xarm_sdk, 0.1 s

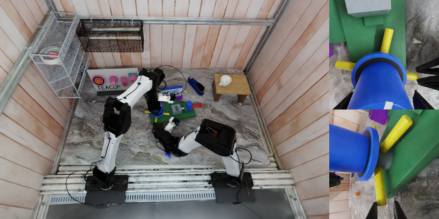R 295 65 39, 84 35 -40, -20 -49 -85, 21. L 373 67 99, -5 -13 -99, -100 -7 6, 71. Camera -180 50 950, 54 -3 -84, -3 -100 2
right.set_servo_cartesian([295.0, 65.3, 39.4, -115.5, -20.1, -58.0])
right.set_gripper_position(194)
left.set_servo_cartesian([373.2, 67.4, 98.5, 176.4, -7.2, -85.4])
left.set_gripper_position(645)

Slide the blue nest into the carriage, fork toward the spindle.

right.set_servo_cartesian([251.3, 51.7, 49.2, -123.8, -28.9, -43.6])
right.set_gripper_position(260)
left.set_servo_cartesian([375.2, 72.0, 142.5, 177.3, -7.9, -85.1])
left.set_gripper_position(642)
